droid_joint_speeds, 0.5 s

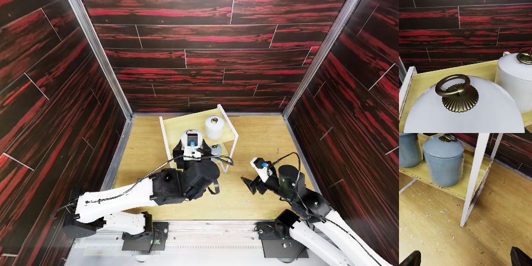R joints 34 29 34 -33 -3 -10, 191 -157 222, 68 55 -48, 67 -74 11, 87. L joints -78 68 72 -32 -78 -26, 222 87 394, 99 3 -11, 3 -100 -4, 74. Camera -114 59 876, 62 0 -78, 0 -100 0

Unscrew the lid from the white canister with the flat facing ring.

[0.50, 0.31, 0.38, -0.27, -0.11, 0.05, 0.00, -0.47, -0.09, -0.73, 0.94, 0.22, 0.29, 0.33]
